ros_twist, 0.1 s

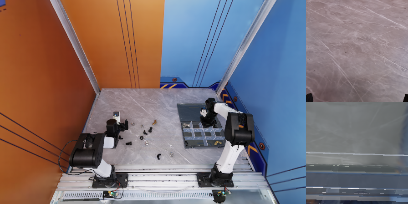R 347 -332 31, -1 0 -100, 4 -100 0, 23. L 377 305 70, 90 1 -44, -1 -100 -5, 95. Camera -123 56 875, 65 0 -76, 0 -100 0

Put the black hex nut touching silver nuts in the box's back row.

right_twist: {linear: {x: -0.006, y: 0.001, z: -0.025}, angular: {x: 0.00, y: 0.00, z: 0.00}}
right_gripper: {position: 0.000}
left_twist: {linear: {x: 0.000, y: 0.000, z: 0.000}, angular: {x: 0.00, y: 0.00, z: 0.00}}
left_gripper: {position: 0.095}
